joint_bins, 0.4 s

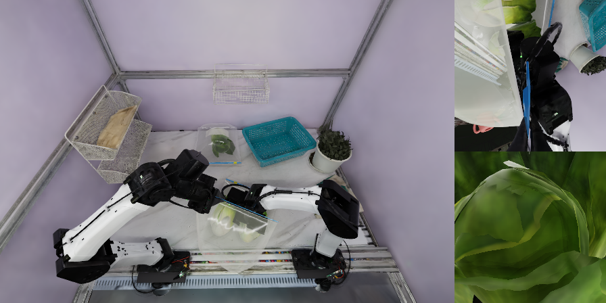R joints 63 98 63 -55 -4 86, 120 -37 46, -8 3 -100, -40 -92 1, 78. L joints -56 64 87 -74 13 -118, 115 73 320, 15 -62 -77, 81 -37 46, 3. Camera -162 52 874, 65 0 -76, -1 -100 -1

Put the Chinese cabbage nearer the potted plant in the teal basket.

128 128 128 128 128 128 183 128 128 128 128 128 128 0
